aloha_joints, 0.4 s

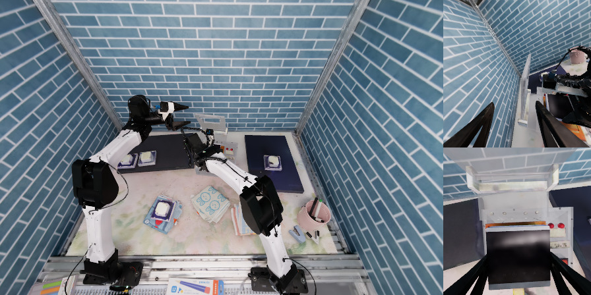R joints 40 123 106 -37 34 36, 476 -26 155, 73 -10 -68, -13 -99 1, 87. L joints -8 128 115 11 70 31, 540 73 329, 21 -98 -1, -86 -18 -48, 66. Camera -30 -91 800, 64 1 -77, 3 -100 1
[-0.132, 2.233, 2.004, 0.188, 1.222, 0.542, 0.70, 0.700, 2.154, 1.858, -0.645, 0.586, 0.628, 0.93]

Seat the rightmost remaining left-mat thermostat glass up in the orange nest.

[-0.132, 2.233, 2.004, 0.188, 1.222, 0.542, 0.70, 0.698, 2.158, 1.845, -0.614, 0.575, 0.619, 0.50]
